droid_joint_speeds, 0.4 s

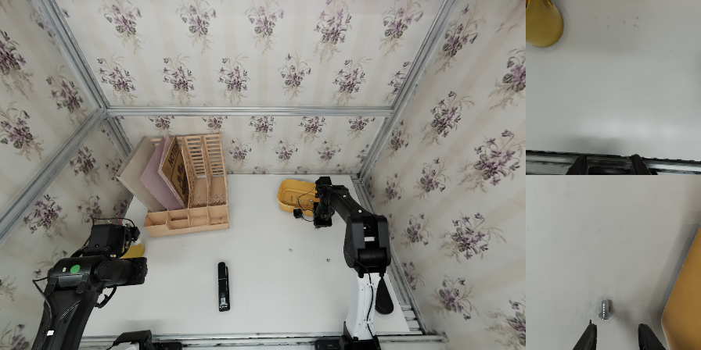R joints 1 127 97 -55 1 -84, 442 -286 37, 12 0 -99, 99 -7 11, 28. L joints 4 56 64 -79 0 0, 181 314 211, 33 3 -94, 7 -100 -1, 28. Camera -63 -26 883, 68 -3 -73, -2 -100 2

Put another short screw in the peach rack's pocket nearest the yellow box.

[0.00, -0.01, -0.01, 0.01, 0.00, 0.00, 0.68, 0.00, 0.00, 0.00, 0.00, 0.00, 0.00, 0.69]
